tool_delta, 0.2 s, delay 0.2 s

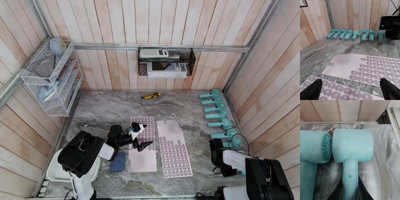R 473 878 261, 71 71 -2, 0 -3 -100, 22. L 6 778 412, 93 13 34, 34 6 -94, 94. Camera 896, 2 76 64, 100 -3 0

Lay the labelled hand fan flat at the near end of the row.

R497501502499499499525 L500500500500500500501
